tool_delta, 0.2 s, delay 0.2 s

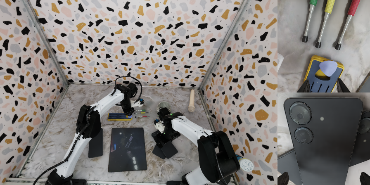R 182 785 328, 2 100 -1, 86 -1 51, 100. L -45 782 527, 12 99 7, 39 1 -92, 40. Camera 831, 2 74 68, 100 -3 0

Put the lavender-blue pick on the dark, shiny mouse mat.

R504499515501502500501 L507504506496503520501
